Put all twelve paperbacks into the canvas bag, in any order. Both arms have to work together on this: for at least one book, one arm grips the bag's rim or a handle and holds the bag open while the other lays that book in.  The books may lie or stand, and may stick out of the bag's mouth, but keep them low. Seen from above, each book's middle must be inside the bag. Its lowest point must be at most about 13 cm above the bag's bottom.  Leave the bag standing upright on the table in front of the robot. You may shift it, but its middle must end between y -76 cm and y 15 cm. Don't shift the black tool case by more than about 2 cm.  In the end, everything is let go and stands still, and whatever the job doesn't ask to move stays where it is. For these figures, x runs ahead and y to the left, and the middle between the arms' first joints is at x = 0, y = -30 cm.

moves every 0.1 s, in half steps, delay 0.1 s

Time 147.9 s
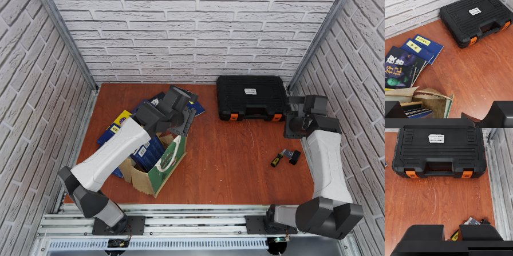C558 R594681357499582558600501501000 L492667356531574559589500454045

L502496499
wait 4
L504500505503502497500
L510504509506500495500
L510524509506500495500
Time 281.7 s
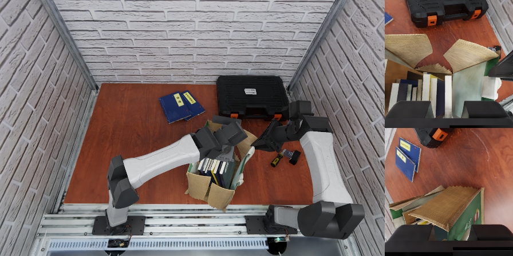C558 R558677341453582534568558454011 L535683334540580545590475465018

L491496500500500500515
L485494500
L475490498498500505500
L470486496497500508500
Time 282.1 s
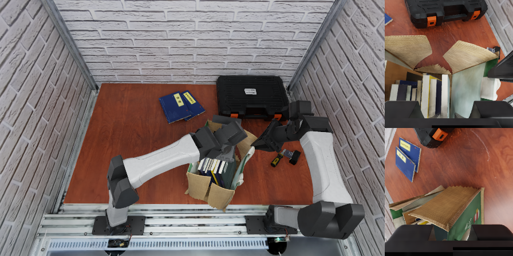C558 R558677341453582534568558454011 L535683335540580545590475465023

L461464487496500511500
L454442481497502512500
L454418485504506514500
L454414490509510516500
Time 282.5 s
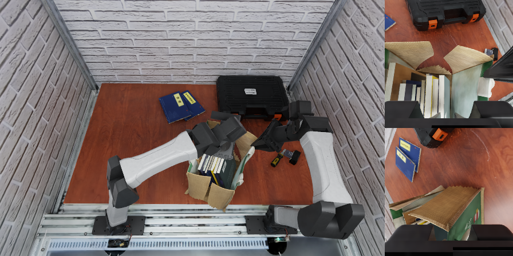C558 R558677341453582534568558454011 L533670334543577547589473463023

L444434532525522526500
L432464570539532538500
L410498617552536553500
L399508648561540563500
